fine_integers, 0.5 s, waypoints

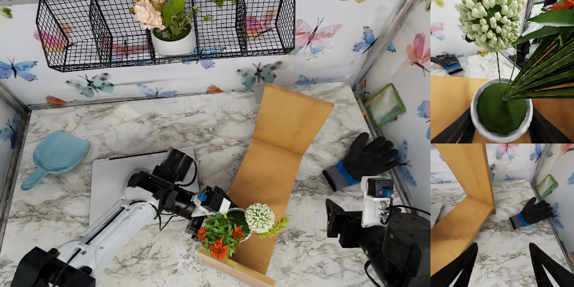R 278 -306 185, 81 -8 -57, -9 -100 0, 85. L 276 -51 133, -46 -85 -25, -88 47 4, 70. Camera 151 1 767, 47 -6 -88, -12 -99 0
27829,-30595,18482,27442,-1258,14261,8483,27593,-5133,13289,9988,-16056,7244,7047

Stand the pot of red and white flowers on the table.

27842,-30580,18485,27443,-1252,14265,8460,34372,-3685,16951,12194,-15107,9452,5398
